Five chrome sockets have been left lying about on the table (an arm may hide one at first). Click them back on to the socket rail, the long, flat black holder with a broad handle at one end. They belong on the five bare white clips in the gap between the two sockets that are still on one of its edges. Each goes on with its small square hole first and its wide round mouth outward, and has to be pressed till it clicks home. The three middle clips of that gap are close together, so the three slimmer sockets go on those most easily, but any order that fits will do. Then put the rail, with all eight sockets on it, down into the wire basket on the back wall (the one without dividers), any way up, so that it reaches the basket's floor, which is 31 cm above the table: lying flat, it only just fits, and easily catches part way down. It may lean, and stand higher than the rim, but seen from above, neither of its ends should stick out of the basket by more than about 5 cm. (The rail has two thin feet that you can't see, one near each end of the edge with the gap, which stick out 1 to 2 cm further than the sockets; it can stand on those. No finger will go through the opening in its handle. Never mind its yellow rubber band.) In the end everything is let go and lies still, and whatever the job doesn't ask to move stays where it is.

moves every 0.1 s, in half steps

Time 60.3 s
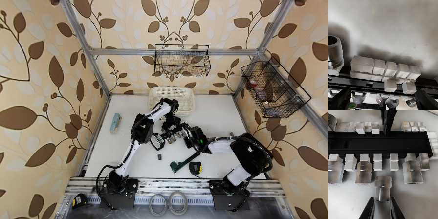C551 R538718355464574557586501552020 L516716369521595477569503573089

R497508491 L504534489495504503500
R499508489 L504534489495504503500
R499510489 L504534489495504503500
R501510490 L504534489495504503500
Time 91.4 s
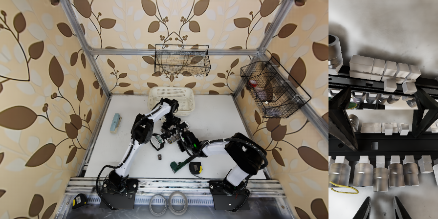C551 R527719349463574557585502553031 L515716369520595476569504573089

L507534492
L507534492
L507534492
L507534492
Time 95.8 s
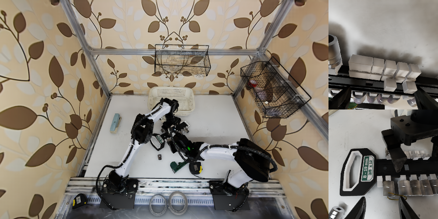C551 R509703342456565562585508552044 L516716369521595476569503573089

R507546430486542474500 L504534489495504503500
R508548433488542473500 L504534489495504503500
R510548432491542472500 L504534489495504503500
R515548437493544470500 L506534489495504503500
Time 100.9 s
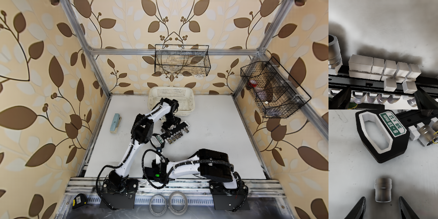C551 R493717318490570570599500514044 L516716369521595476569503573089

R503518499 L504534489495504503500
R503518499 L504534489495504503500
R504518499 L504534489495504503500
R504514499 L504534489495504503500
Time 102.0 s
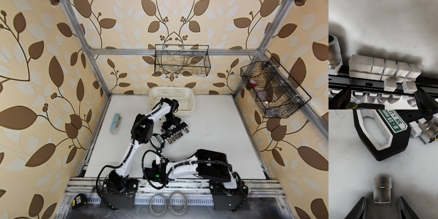C551 R493719317491571570599499514044 L516716369521595476569503573089

R500500500500498500465 L504534489495504503500
R500500500500498500465 L504534489495504503500
R500500500500498500481 L504534489495504503500
R500500500500500500488 L504534489495504503500
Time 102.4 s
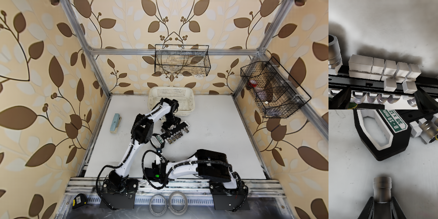C551 R493719317490571570599499514022 L516716369521595476569503573089

R500500500500500500488 L504534489495504503500
R500500500500500500488 L506534489495504503500
R502474501 L504534489495504503500
R503450503498498499490 L504534489495504503500
R526434517498494499490 L504534489495504503500
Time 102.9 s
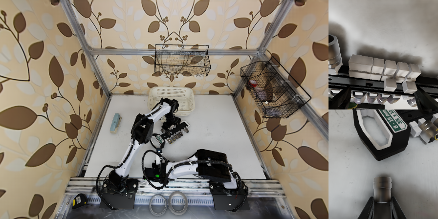C551 R493719317491571570599499514022 L516716369521595476569503573089

R542418533499488502490 L504534489495504503500
R558420547501484504490 L504534489495504503500
R565436558501482504490 L504534489495504503500
R557452555500480506490 L504534489495504503500
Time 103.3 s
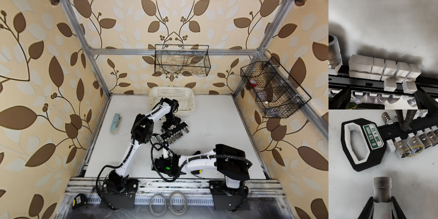C551 R506710324488572568598496521022 L516716369521595476569503573089

R550460551500476506490 L504534489495504503500
R544458551499474508490 L504534489495504503500
R540458551501474511490 L504534489495504503500
R540462551502474511490 L506534489495504503500
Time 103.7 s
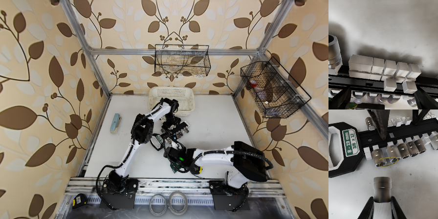C551 R517708330485574565596496528022 L516716369521595476569503573089

R542468552502472511490 L506534489495504503500
R540472549502472511490 L504534489495504503500
R540476551502470511490 L504534489495504503500
R536478550504468514490 L504534489495504503500
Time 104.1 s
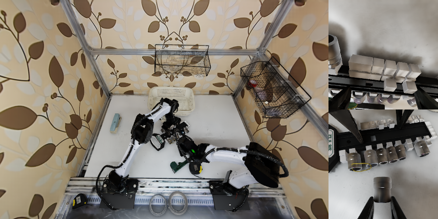C551 R530709339479576561593497536022 L516716369521595476569503573089

R536480550504468514490 L504534489495504503500
R535482552506468513490 L504534489495504503500
R533480553508466513490 L504534489495504503500
R530478550510466514490 L504534489495504503500
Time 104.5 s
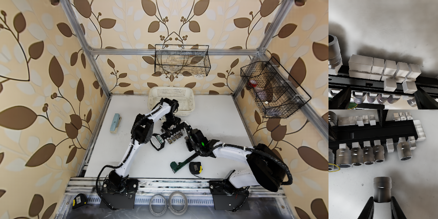C551 R541711346474578557590499543022 L516716369521595476569503573089

R511474537510470514490 L504534489495504503500
R492482531512476515490 L504534489495504503500
R480492529513480513490 L504534489495504503500
R482504530511486512490 L504534489495504503500
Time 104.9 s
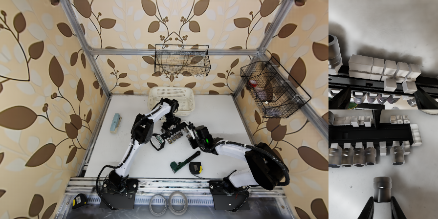C551 R545712350468577555586500551022 L516716369521595476569503573089

R490508530509492510490 L504534489495504503500
R489494526511494510490 L504534489495504503500
R485488525513496511490 L504534489495504503500
R484488522511496510490 L504534489495504503500
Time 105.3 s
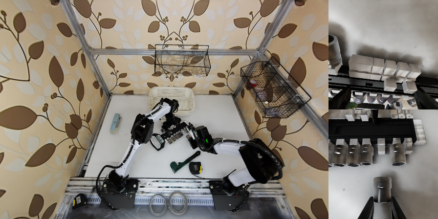C551 R545717352466577554585500552022 L516716369521595476569503573089

R485494520509496510490 L504534489495504503500
R485498518509496510490 L506534489495504503500
R487496519509498510490 L504534489495504503500
R487496519509498510490 L504534489495504503500
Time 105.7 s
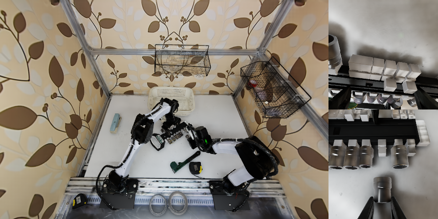C551 R544718353465576555585500553022 L516716369521595476569503573089

R491496514506498508490 L504534489495504503500
R493496508504498508490 L506534489495504503500
R496494505502498507490 L504534489495504503500
R496494505503498505490 L504534489495504503500
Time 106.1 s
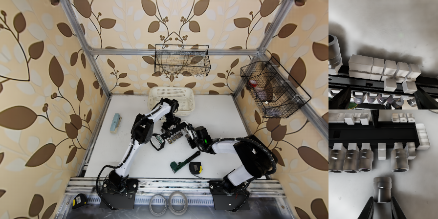C551 R544719354464575556585501553022 L516716369521595476569503573089

R496494505 L504534489495504503500
R496494505 L504534489495504503500
R496494505 L504534489495504503500
R497494503 L504534489495504503500
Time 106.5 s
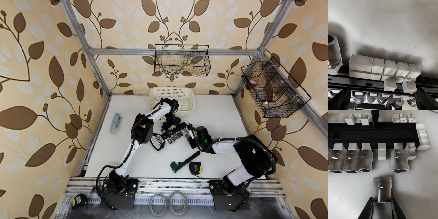C551 R544719354463574556584502554022 L516716369521595476569503573089

R497494503 L504534489495504503500
R497494503 L504534489495504503500
R497496503 L504534489495504503500
R497496503 L504534489495504503500
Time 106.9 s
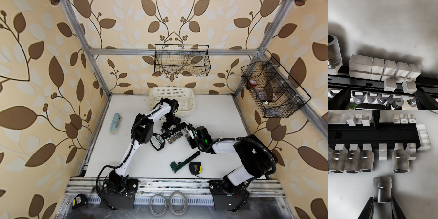C551 R543718354462574556584502554022 L516716369521595476569503573089

R499496504 L504534489495504503500
L504534489495504503500
L504534489495504503500
L504534489495504503500
R498502506 L504534489495504503500
R496504511 L504534489495504503500
R489504520500498500490 L504534489495504503500
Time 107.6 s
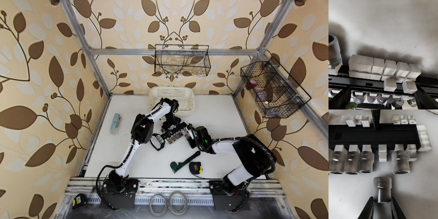C551 R543719355462573556584502554022 L516716369521595476569503573089

R485500527 L504534489495504503500
R486500523 L504534489495504503500
R489500520 L504534489495504503500
R490500516 L504534489495504503500
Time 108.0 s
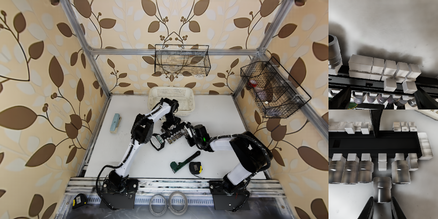C551 R541719358461573557584502555022 L516716369521595476569503573089

R490498518 L504534489495504503500
R490498518 L504534489495504503500
R491498514 L504534489495504503500
R489498513 L504534489495504503500
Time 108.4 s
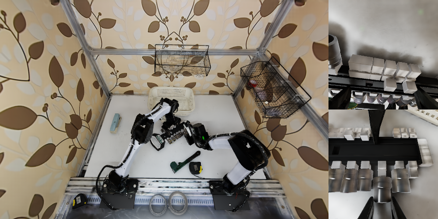C551 R540718360461572557584502555022 L516716369521595476569503573089

R491502514 L504534489495504503500
R494500511 L504534489495504503500
R497500508 L504534489495504503500
R498500506 L504534489495504503500
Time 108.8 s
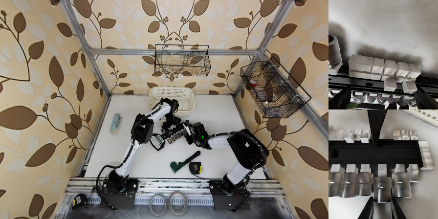C551 R539718362461572557584502555022 L516716369521595476569503573089

R498500506 L504534489495504503500
R498500506 L504534489495504503500
R498500506 L504534489495504503500
R501500504 L504534489495504503500
R501502504 L504534489495504503500
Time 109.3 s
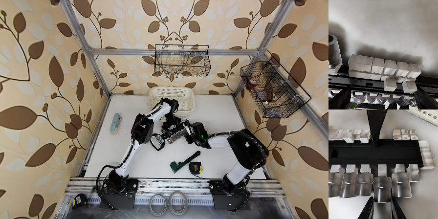C551 R539718362461574556584502555022 L516716369521595476569503573089

R501502504 L504534489495504503500
L504534489495504503500
L506534489495504503500
L506534489495504503500
L506534489495504503500
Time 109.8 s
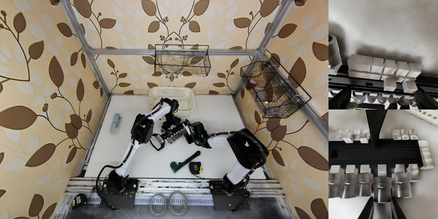C551 R539718362461574556584502555022 L516716369520595476569503573089

R500500500500500500514 L506534489495504503500
R500500500500500500510 L506534489495504503500
R500500500500500500507 L506534489495504503500
R500496500 L506534489495504503500
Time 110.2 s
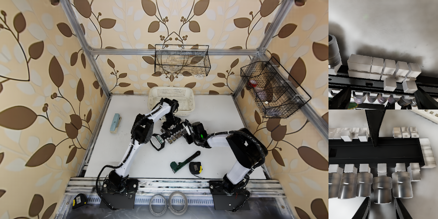C551 R539719362462574555584502555032 L516716369520595476569503573089

R500494500 L506534489495504503500
R500494500 L504534489495504503500
R504494495 L506534489495504503500
R506494489 L506534489495504503500
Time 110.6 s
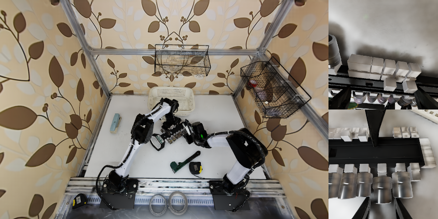C551 R539719362462574555584502555032 L516716369520595476569503573089

R509496486 L506534489495504503500
R510496484 L506534489495504503500
R512498483 L506534489495504503500
R510498484502496501500 L506534489495504503500
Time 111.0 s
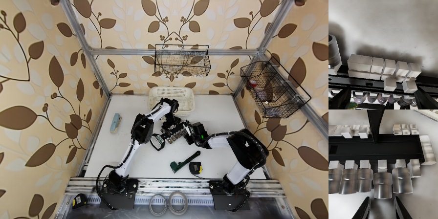C551 R539719361462574555584502555032 L516716369520595476569503573089

R506498487 L506534489495504503500
R505496491 L506534489495504503500
R503496492 L506534489495504503500
R503496491 L506534489495504503500
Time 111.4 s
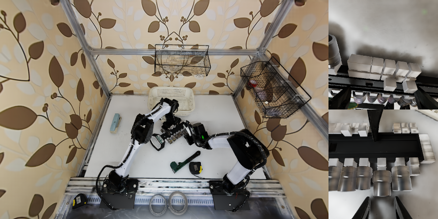C551 R540720360462574555583502555032 L516716369520595476569503573089

R503496491 L506534489495504503500
R503496492 L506534489495504503500
R501496498 L506534489495504503500
L506534489495504503500
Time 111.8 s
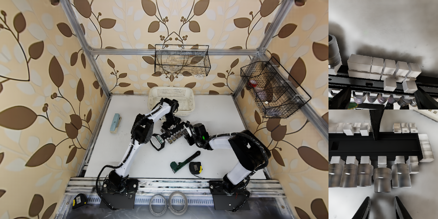C551 R540719360461574555583502556032 L516716369520595476569503573089

L506534489495504503500
L506534489495504503500
L506534489495504503500
L506534489495504503500
L506534489495504503500
R497500503500500500475 L506534489495504503500
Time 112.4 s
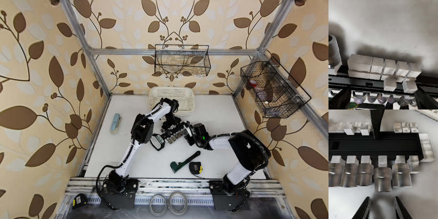C551 R540719359461574555583502556026 L516716369520595476569503573089

R495500509500500500475 L506534489495504503500
R492498512500500500488 L506534489495504503500
R490494518 L506534489495504503500
R490494518 L506534489495504503500
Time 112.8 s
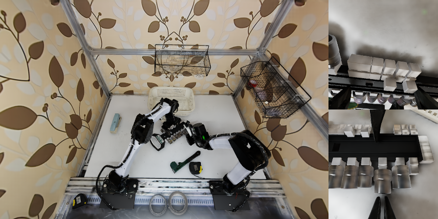C551 R540719360461573556583502556004 L516716369520595476569503573089

R487494519 L506534489495504503500
R489500515 L506534489495504503500
R489500515 L506534489495504503500
R490502516 L506534489495504503500
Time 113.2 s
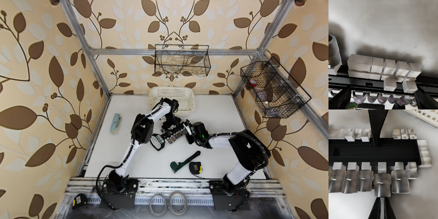C551 R539717361461574555583502556004 L516716369520595476569503573089

R491500514 L506534489495504503500
R491500514 L506534489495504503500
R489500513 L506534489495504503500
R491500514 L506534489495504503500
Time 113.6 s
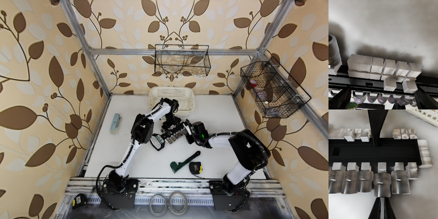C551 R539718361461574555583502556004 L516716369520595476569503573089

R491500514 L506534489495504503500
R495498509 L506534489495504503500
R499500504 L506534489495504503500
R501498504 L506534489495504503500
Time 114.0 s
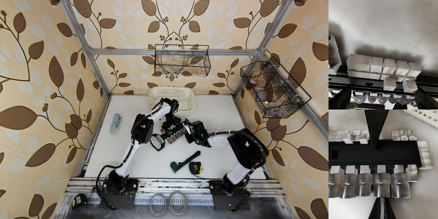C551 R539718363461574555583502556004 L516716369520595476569504573089

R499498504 L506534489495504503500
L505534491
R499498504 L505534491
R501498504 L506534489
R501498504 L506534489
R499498504 L506534489
R499498502 L506534489
R499496504 L506534489
R507480492 L504512489
R513464481 L500488487
R516448482498506506500 L494466485
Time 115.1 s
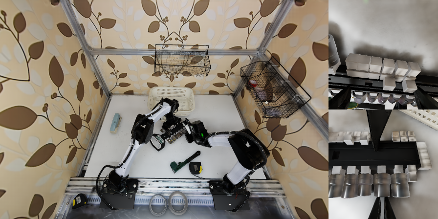C551 R539715363460573556583502556004 L516716369520595476569504572089

R519440481493510508500 L489444484
R521468482480518510500 L463428473
R522498480469522511500 L443418468
R519516475465522509500 L436412466
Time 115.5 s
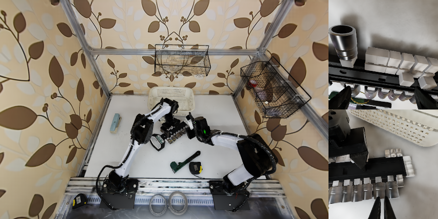C551 R539706366460570559587508549004 L512714364516594471570510571089

R520522473465522511500 L430398475508500494500
R517520476464524513500 L426396481511500493500
R518520479464524513500 L423406478510500495500
R515520480464524513500 L421418484511502498500
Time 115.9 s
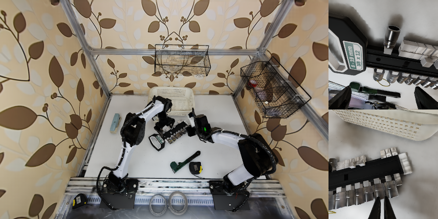C551 R540704367461572558591520537004 L502704359518594471570509571089

R516524478462524513500 L413430483513502500500
R517528474462524513500 L408436484512502502500
R517528474462524513500 L403440488516502503500
R517526474462524513500 L401444492518504504500
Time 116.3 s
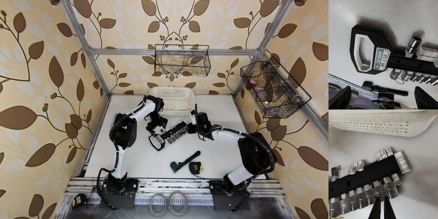C551 R541704369461573556592530525004 L491699356517594472569509572089

R515524475462524513500 L399448492519504506500
R513524473468516508500 L425456498517504506500
R513526473468516508500 L425458498517504506500
R513528473467518510500 L420458494517504506500
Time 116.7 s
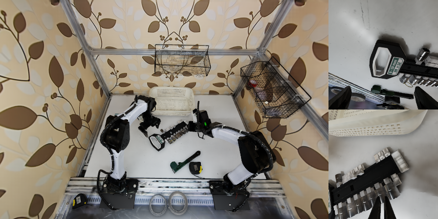C551 R541703370461575553591539512004 L478696355514596476569508572089

R515526475465522511500 L403456488516504508500
R513524473470516507500 L420456494517504506500
R513522473470516509500 L422456495517504506500
R513522473468518508500 L417460489516506508500
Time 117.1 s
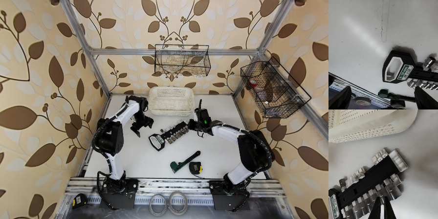C551 R542702371461577551589546500004 L466694354512597480569507572089

R514522477465522511500 L402460484516504510500
R513524475470516509500 L421462490516504508500
R513526473470516509500 L424460489516506510500
R516528472467518510500 L418462487514506509500
